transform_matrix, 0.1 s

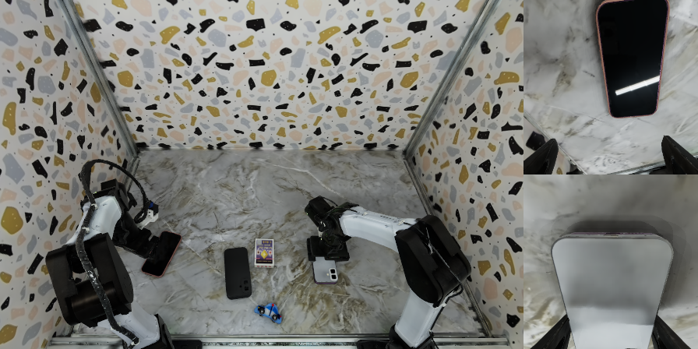R 260 -148 23, 0 0 -100, 1 -100 0, 71. L 257 412 91, 0 -1 -100, -37 -93 1, 91. Camera -138 62 889, 65 -1 -76, 0 -100 1
right matrix: 1.000 0.007 0.002 0.260 0.007 -1.000 -0.001 -0.148 0.002 0.001 -1.000 0.023; gripper: 0.071
left matrix: 0.929 -0.369 -0.002 0.257 -0.369 -0.929 -0.007 0.412 0.001 0.007 -1.000 0.091; gripper: 0.091

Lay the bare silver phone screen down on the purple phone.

right gripper: 0.056
left gripper: 0.092
